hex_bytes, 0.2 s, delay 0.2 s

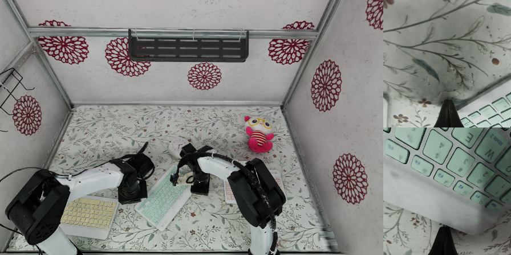R 41 868 385, 2 100 0, 13 0 99, 0. L -209 868 344, -1 100 4, 98 0 20, 0. Camera 881, 1 77 63, 100 -1 0

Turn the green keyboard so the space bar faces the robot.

7F285480B7E880B82BFFF7618A17F57FF8058D7FFF
